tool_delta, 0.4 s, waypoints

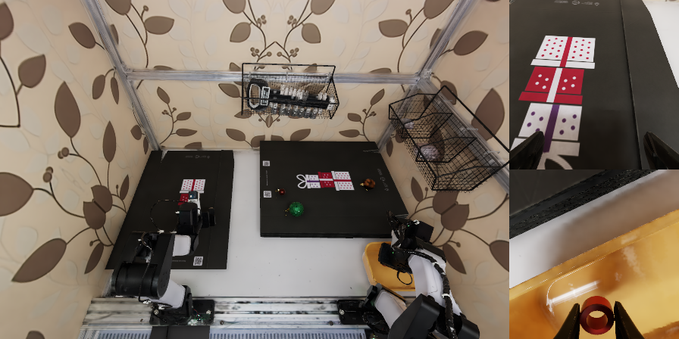R 477 840 281, 11 96 25, 91 0 -41, 30. L -219 840 477, -3 58 82, 100 -2 5, 93. Camera 885, 1 77 64, 100 -1 0

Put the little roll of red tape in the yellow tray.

R502500512499503501494 L500500500
